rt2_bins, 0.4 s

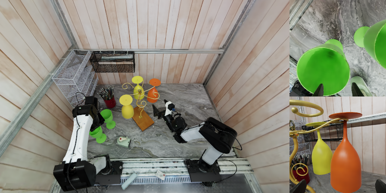R 334 -40 241, 87 44 23, 48 -87 -11, 91. L 204 361 195, 15 18 -97, 67 -74 -3, 36. Camera -124 66 882, 63 -1 -78, -2 -100 0

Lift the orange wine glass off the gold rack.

0 128 128 128 128 128 128 0 127 128 136 128 128 128 154
